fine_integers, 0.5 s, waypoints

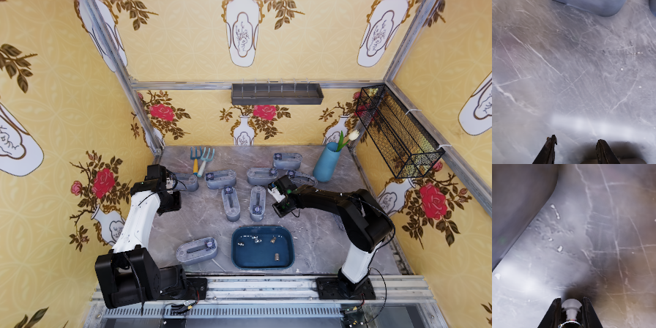R 318 -98 20, 28 18 -94, 55 -84 0, 19. L 268 352 148, 30 5 -95, 17 -98 0, 35. Camera -135 48 886, 64 1 -76, 0 -100 -1
31807,-9801,2046,-28834,-8594,-4917,1865,26821,35210,14835,-30674,-2693,-4732,3523

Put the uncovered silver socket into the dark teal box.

31065,-10356,2464,-29006,-8508,-4482,28,26828,35214,14847,-30669,-2693,-4751,3509
